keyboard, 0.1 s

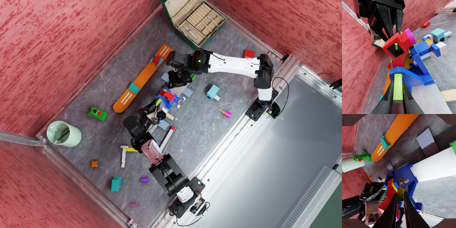R 7 1151 370, -45 87 -21, 83 49 27, 11. L -63 1193 301, 46 20 87, 65 59 -48, 14. Camera 1323, 0 98 20, 100 0 0

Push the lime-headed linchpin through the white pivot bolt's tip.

R> a1 x11 L> x14
